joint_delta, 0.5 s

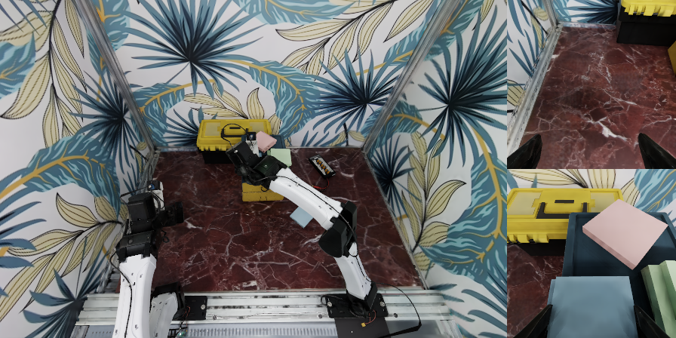R joints 50 127 132 -52 39 33, 440 51 251, 81 -1 -59, 0 -100 3, 74. L joints 12 46 44 -36 3 3, 272 347 203, 77 10 -64, 12 -99 0, 93. Camera -101 67 882, 62 -3 -78, -2 -100 2

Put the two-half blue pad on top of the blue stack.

R498511510508487492520 L500500500500500500501
